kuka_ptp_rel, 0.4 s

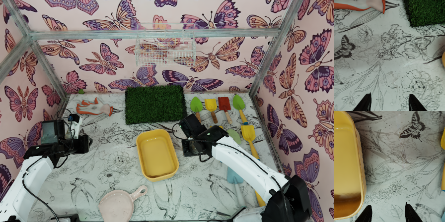R joints 34 81 68 -55 11 25, 282 -149 159, 40 5 -91, 13 -99 0, 39. L joints 5 67 50 -35 12 5, 320 295 163, 62 -17 -76, -11 -99 13, 46. Camera -107 -40 888, 63 -1 -78, -2 -100 0

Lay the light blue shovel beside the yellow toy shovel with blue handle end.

R: PTP_REL {A1 0.38, A2 0.35, A3 0.18, A4 0.54, A5 0.46, A6 -0.05}
R: GRIP(39.8)
L: GRIP(45.5)
